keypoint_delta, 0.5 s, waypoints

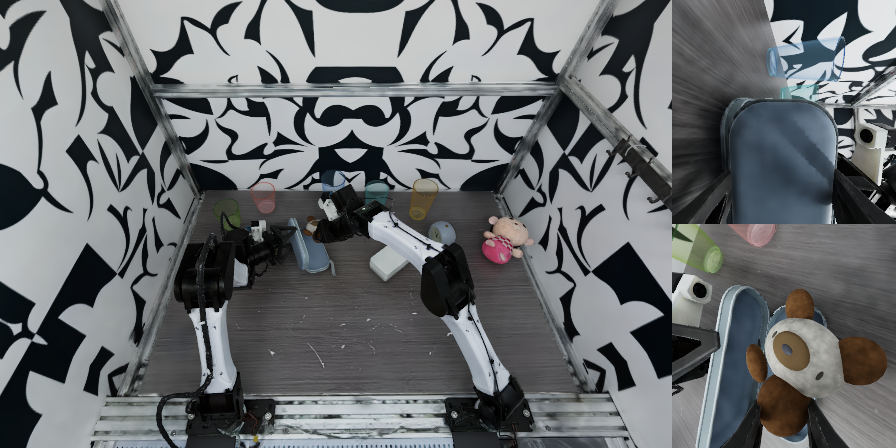R -37 797 591, -57 77 28, 78 41 46, 32. L -132 824 601, 77 18 62, 17 -98 7, 74. Camera 890, 1 78 62, 100 -1 0

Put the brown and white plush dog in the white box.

R499503501506504503497499497 L500500500498510499501490500
